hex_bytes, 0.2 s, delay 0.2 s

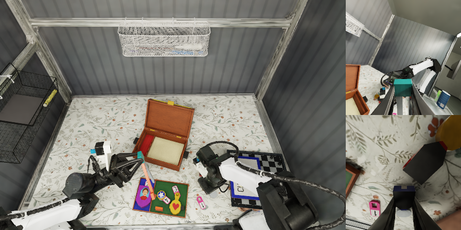R 151 868 310, -4 100 5, 85 1 52, 33. L -112 588 301, 87 -38 33, 15 -43 -89, 31. Camera 882, 0 77 63, 100 0 0

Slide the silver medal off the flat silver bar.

7F47FF8057FE7F3805FEE800800800800800800FFF
